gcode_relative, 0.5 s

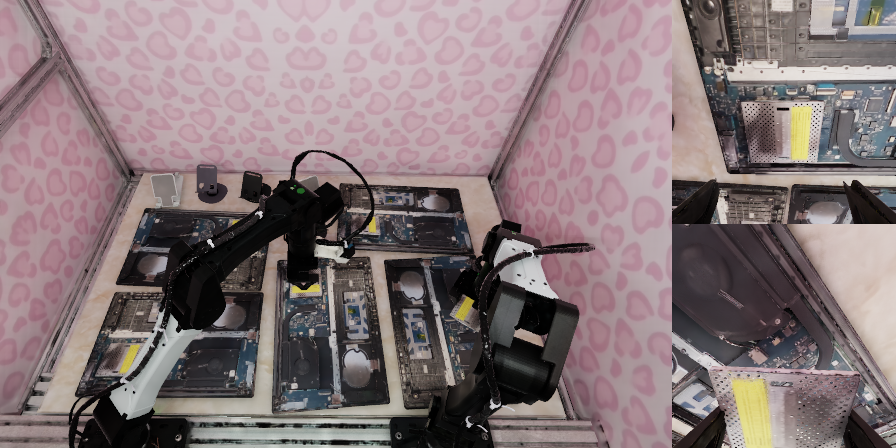R 244 -408 75, -2 0 -100, -61 -79 2, 79. L 345 -19 90, 0 2 -100, -100 -6 0, 90. Camera -139 -80 882, 62 -2 -79, -1 -100 2

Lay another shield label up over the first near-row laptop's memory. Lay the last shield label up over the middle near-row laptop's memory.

T1 G91 G1 X-45.3 Y-0.5 Z-3.2 A0.1 B-0.4 C-20.1 S67.5
T2 G91 G1 X0.0 Y0.0 Z0.0 A0.0 B0.0 C0.0 S90.8
